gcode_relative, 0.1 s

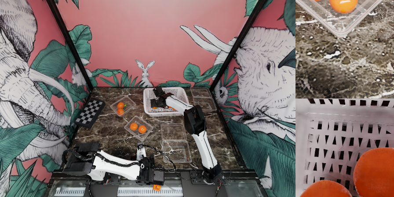R 515 -22 44, 45 19 -87, 15 -98 -13, 73. L 100 76 101, 72 -1 -69, 8 -99 10, 79. Camera -122 61 882, 64 -1 -77, 0 -100 1

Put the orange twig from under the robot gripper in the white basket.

T1 G91 G1 X0.2 Y0.4 Z-0.5 A0.3 B0.0 C0.2 S88.5
T2 G91 G1 X1.2 Y-7.2 Z0.4 A0.0 B0.0 C0.0 S79.9
